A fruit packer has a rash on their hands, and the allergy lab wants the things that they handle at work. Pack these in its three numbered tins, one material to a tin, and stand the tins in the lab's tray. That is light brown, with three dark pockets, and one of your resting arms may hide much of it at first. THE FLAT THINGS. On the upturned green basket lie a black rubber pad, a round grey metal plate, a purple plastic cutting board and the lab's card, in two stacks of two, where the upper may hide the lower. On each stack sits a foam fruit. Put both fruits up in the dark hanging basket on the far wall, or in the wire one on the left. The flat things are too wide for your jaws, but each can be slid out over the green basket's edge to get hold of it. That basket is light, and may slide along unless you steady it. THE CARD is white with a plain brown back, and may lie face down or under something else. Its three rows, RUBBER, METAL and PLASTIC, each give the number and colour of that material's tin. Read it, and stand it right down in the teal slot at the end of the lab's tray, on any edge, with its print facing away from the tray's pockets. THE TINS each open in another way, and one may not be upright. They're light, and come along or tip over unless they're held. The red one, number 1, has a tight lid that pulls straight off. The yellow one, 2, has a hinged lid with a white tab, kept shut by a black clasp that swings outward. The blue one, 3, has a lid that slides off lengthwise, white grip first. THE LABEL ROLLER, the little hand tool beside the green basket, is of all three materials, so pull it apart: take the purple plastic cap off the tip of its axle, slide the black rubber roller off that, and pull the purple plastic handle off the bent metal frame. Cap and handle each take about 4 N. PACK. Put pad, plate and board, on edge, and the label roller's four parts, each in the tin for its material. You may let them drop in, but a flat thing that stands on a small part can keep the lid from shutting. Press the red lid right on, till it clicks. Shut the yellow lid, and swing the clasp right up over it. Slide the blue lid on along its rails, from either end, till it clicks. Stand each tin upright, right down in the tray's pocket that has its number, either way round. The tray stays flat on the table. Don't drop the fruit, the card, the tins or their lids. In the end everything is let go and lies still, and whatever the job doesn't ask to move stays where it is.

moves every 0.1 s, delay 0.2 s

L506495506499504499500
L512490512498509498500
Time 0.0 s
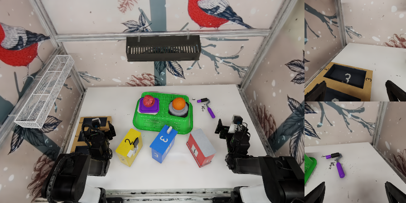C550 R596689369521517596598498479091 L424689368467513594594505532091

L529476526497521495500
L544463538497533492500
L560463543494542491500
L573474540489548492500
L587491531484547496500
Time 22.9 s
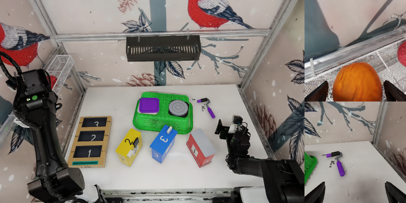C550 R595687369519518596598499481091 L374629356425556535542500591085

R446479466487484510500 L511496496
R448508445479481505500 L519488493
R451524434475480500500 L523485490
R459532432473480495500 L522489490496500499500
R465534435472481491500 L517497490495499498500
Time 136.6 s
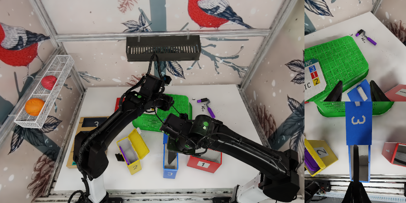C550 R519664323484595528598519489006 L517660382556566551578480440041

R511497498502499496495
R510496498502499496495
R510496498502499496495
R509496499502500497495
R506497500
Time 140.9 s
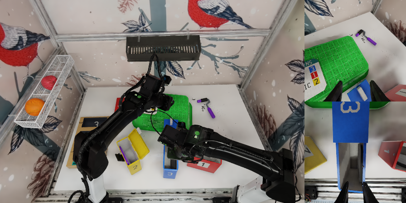C550 R520676322489595528599514492020 L517660382556565551578480440041

R498497499
hold
hold
hold
hold
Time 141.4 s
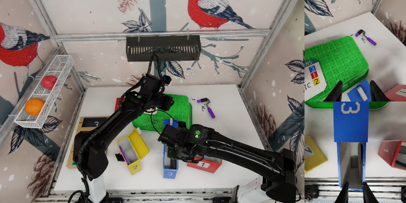C550 R520675321488595528599514491020 L517660382556565551578480440041

hold
R498492507502498500500 L492502504506503500500
R497483514504497501500 L485504508513507501500
R492482540508493502500 L464507518527513504500
R490488562512489501500 L450504529541518505500
R488501582515486500509 L440502538553522509494
R482507589517482501509 L439498544561524512494
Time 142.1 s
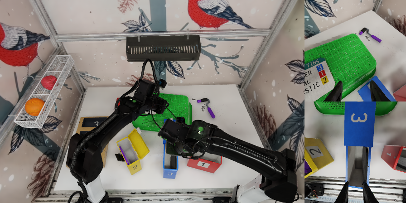C550 R518668329484593533598519495020 L505668384557561556574493433041

R477509591519480503509 L446498544566525518490
R473508593520479505505 L450500539568526522493
R471507594521479507508 L458511531568524527491
R470507596521478507506 L461525522566522531495
R470509595522479508508 L472532508561519533494
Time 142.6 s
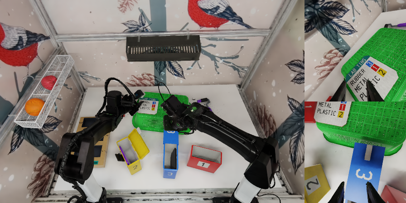C550 R514675362477587544597519514035 L475676401562528574554553435027

R470511595522479508505 L480530499558517533500
R472513586521480507500 L492521492549515529500
R473513579521481507500 L498517490541512524500
R477512562518484506500 L503513490532510519500
R481511549516487506500 L505515490524507515500
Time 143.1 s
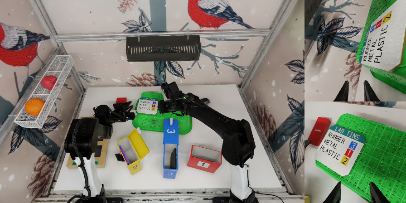C550 R507685396462576553591519537042 L464691403568507573517595475022

R485510535513490505500 L508518493517506512500
R489510527511493504500 L510520496512505510500
R493509520509495504500 L508518498507503507500
R496509516507497503500 L506516500503503504500
R499511512505498502500 L504512500
